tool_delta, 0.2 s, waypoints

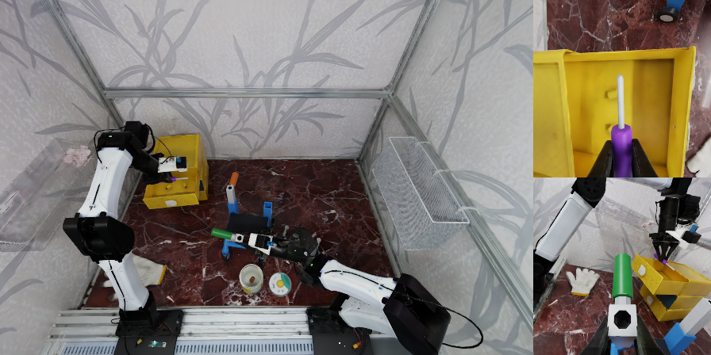R -71 653 299, -97 -2 23, 22 -34 91, 22. L -344 648 527, 25 93 26, 14 23 -96, 16. Camera 903, 1 77 64, 100 -1 0

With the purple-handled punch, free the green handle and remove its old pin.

R501503499495500496490 L487498509497495502484
